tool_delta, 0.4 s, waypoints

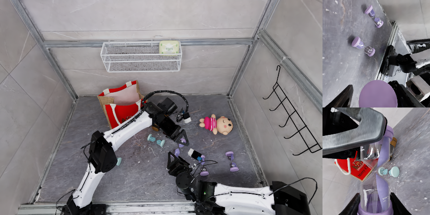R 53 737 314, -33 23 92, 64 76 4, 43. L 99 704 372, 68 64 -36, 34 -71 -61, 64. Camera 897, 0 77 64, 100 1 0

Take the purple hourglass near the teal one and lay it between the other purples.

R498513497497498496457 L496494432508502496501
